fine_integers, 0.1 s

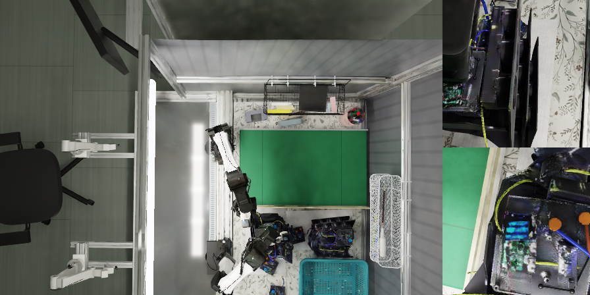R 210 -105 315, 36 15 -92, 19 -98 -8, 51. L 113 -23 351, 24 -72 -65, -97 -17 -17, 40. Camera 19 247 1993, -2 3 -100, 100 0 -2
20957,-10494,31473,-29548,-2626,-5796,5145,11338,-2268,35083,18696,-17020,10228,4019

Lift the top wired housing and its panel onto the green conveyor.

22908,-9487,28876,-30498,-2214,-5068,5242,11343,-2173,34890,18764,-17066,10108,3900
